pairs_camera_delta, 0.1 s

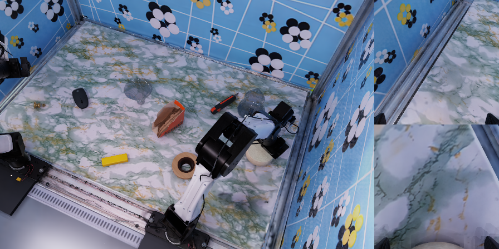R 303 75 1126, 30 33 90, 61 66 -44, 84. L -621 -211 1102, -8 -29 95, 99 -8 6, 93. Camera 1011, 0 -53 -85

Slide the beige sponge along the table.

R: position x=-9 y=+2 z=-18 rotation rx=+2.5 ry=-0.3 rz=-3.4 grip=-1 | L: position x=+0 y=+0 z=+0 rotation rx=+0.1 ry=+0.0 rz=-0.1
